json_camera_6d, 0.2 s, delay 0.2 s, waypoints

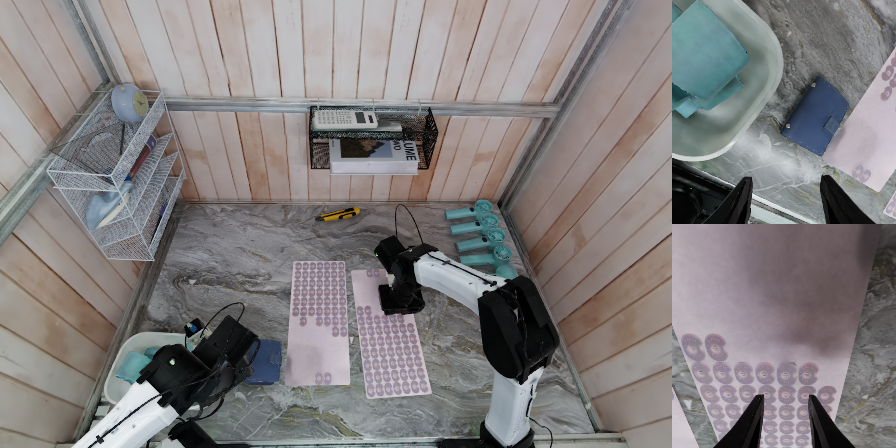R 155 229 925, -4 62 78, 100 -4 8, 37. L -220 308 731, -5 34 94, 81 -53 24, 49. Camera 896, 3 -64 -76
{"right": {"position": [0.155, 0.229, 0.925], "rotation": [-0.083, -0.782, 0.618, 0.996, -0.041, 0.081], "gripper": 0.037}, "left": {"position": [-0.220, 0.308, 0.731], "rotation": [-0.582, -0.773, 0.252, 0.811, -0.533, 0.239], "gripper": 0.049}}

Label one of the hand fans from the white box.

{"right": {"position": [0.155, 0.228, 0.924], "rotation": [-0.080, -0.788, 0.611, 0.996, -0.034, 0.088], "gripper": 0.037}, "left": {"position": [-0.256, 0.301, 0.715], "rotation": [-0.747, -0.658, 0.097, 0.648, -0.687, 0.327], "gripper": 0.041}}
